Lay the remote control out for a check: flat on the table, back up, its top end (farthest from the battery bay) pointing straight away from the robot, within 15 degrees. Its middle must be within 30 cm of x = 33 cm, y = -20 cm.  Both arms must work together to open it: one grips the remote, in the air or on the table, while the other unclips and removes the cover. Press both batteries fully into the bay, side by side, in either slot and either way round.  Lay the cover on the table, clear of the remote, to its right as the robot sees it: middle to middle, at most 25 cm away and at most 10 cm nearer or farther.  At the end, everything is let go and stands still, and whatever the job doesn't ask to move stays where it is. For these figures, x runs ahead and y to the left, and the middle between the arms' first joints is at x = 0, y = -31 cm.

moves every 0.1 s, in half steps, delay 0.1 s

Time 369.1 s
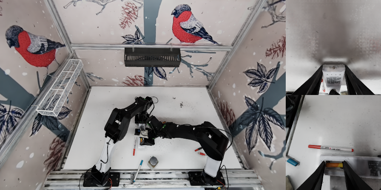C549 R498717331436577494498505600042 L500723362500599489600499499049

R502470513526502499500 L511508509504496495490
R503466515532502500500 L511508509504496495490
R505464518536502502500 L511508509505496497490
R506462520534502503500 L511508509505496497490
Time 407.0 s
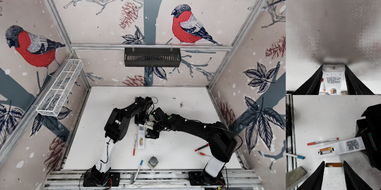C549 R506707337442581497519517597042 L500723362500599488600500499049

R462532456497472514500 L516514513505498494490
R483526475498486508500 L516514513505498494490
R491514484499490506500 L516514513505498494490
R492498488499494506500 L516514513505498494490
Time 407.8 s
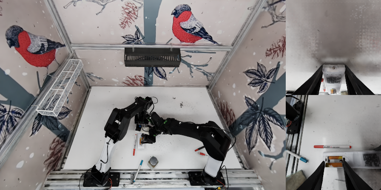C549 R500712331437577488504518598042 L500723362500599488600500499049

R498500489 L516514513505498494490
R499500491 L516514513505498494490
R500500493 L516514513505498494490
L516514513505498494490
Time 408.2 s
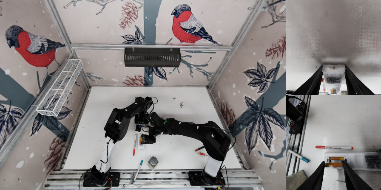C549 R500711330436576486501519598042 L500723362500599488600500499049

L516514513505498494490
L516514513505498494490
L516514513507498493490
R502508499 L516514513505498494490
R501514497 L516514513505498494490
R501518497 L516514513505498494490
R499522498 L516514513505498494490
R497522502 L516514513507498493490
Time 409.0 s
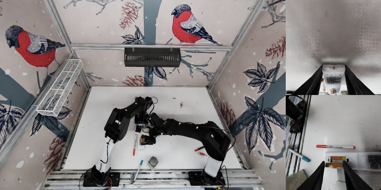C549 R500713329437576485501520598042 L500723362500599488600500499049

R493514505 L516514513508498494490
R493512505 L516514513505498494490
R495510506 L516514513505498494490
R496510505 L516514513505498494490
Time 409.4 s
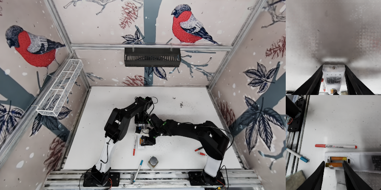C549 R500715328437577485501520598042 L500723362500599488600500499049

R496508505 L516514513505498494490
R498506504 L516514513505498494490
R498506504 L516514513505498494490
R498506504 L516514513505498494490
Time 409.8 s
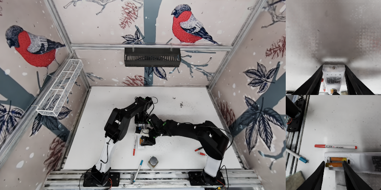C549 R500715329437576485501520598042 L500723362500599488600500499049

R498504504 L516514513505498494490
L516514513505498494490
L516514513505498494490
L516514513505498494490
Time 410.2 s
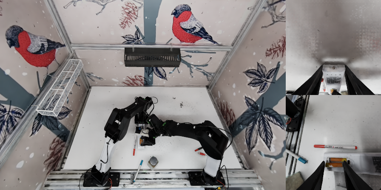C549 R499716329437576485501520598042 L500723362500599488600500499049

L516514513505498494490
L516514513505498494490
L516514513505498494490
L516514513505498494490
R502500506 L516514513505498494490
R502502513 L516514513505498494490
R502500513 L516514513505498494490
R501498519 L516514513505498494490
R500496522 L516514513507498493490
R500496522 L516514513505498494490
R501494519 L516514513505498494490
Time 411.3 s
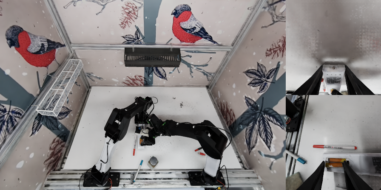C549 R499716329437576485501520598042 L500723362500599488600500499049

R500494514 L516514513505498494490
R500494514 L516514513507498493490
R500494514 L516514513505498494490
R501494512 L516514513505498494490
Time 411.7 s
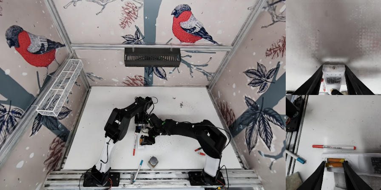C549 R499717330437576484500520598042 L500723362500599488600500499049

R500494507 L516514513505498494490
R499494506 L516514513505498494490
R498494504 L516514513505498494490
R498494504 L516514513505498494490
R498496504 L516514513505498494490
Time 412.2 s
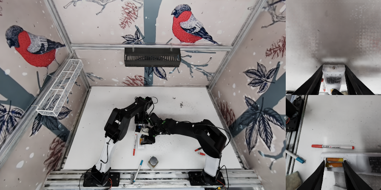C549 R500716331437576485501520598042 L500723362500599488600500499049

R498496504 L516514513505498494490
R498496504 L516514513505498494490
R498496504 L516514513505498494490
R499496503 L516514513505498494490
L516514513505498494490
L516514513507498493490
L516514513505498494490
L516514513505498494490
L516514513505498494490
L516514513505498494490
R498500501506502501500 L516514513505498494490
R497504499508502502500 L516514513505498494490
R499506498513502501500 L516514513505498494490
R499508498517502500500 L516514513505498494490
R499508498522502500500 L516514513505498494490
R501508497523502499500 L516514513507498493490
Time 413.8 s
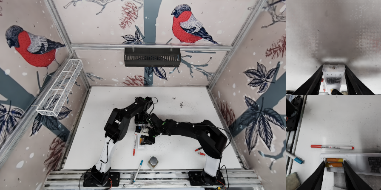C549 R499717331437577488501516599042 L500723362500599488600500499049

R501508497523502499500 L516514513505498494490
R502506499522502500500 L516514513505498494490
R502506496517500500500 L516514513505498494490
R501504494513500501500 L516514513505498494490
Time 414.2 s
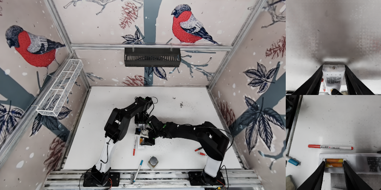C549 R499717331437577495501508600042 L500723362500599488600500499049

R501504494509500499500 L516514513505498494490
R502504496507500500500 L516514513505498494490
R502502496 L516514513505498494490
R504502495 L516514513505498494490
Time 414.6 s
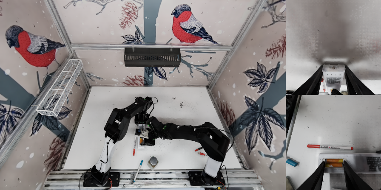C549 R499718331437577497501505600042 L500723362500599488600500499049

R503502493 L516514513507498493490
R502502496 L516514513505498494490
R502502496 L516514513505498494490
R502502496 L516514513507498493490
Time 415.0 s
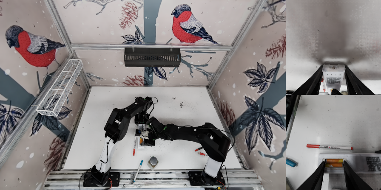C549 R499718331436577499501502600042 L500723362500599488600500499049

R502502496 L516514513505498494490
R502502496 L516514513505498494490
R502502496 L516514513505498494490
R502502496 L516514513505498494490
R503502498 L516514513505498494490
L516514513505498494490
L516514513505498494490
R502502496499500498514 L516514513505498494490
